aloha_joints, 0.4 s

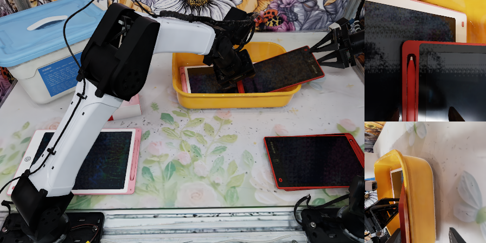R joints -25 136 113 -72 -55 -15, 458 -356 93, 29 77 -57, -5 -58 -81, 50. L joints -44 140 114 -26 7 -54, 419 -141 40, 33 -50 -80, 1 -84 54, 51. Camera -196 42 547, 67 0 -75, -1 -100 -1
[-0.772, 2.445, 1.981, -0.462, 0.126, -0.938, 0.55, -0.431, 2.371, 1.968, -1.261, -0.963, -0.258, 0.54]

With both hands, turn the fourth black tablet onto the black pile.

[-0.768, 2.450, 1.993, -0.476, 0.127, -0.937, 0.54, -0.424, 2.443, 1.987, -1.268, -1.197, -0.275, 0.53]
